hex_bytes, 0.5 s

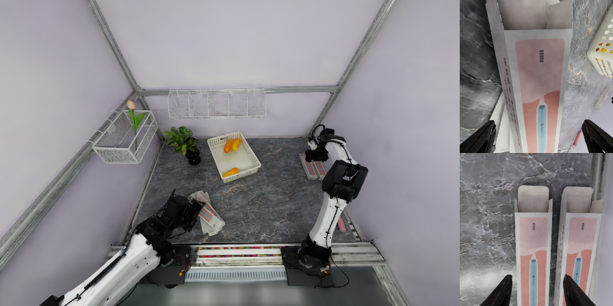R 507 715 533, 10 96 27, 99 -10 -1, 56. L -154 715 217, 42 78 46, 47 -62 63, 87. Camera 791, 0 77 64, 100 0 0

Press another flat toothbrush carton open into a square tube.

8008008008008008006317F97AF8918047FC7FF061
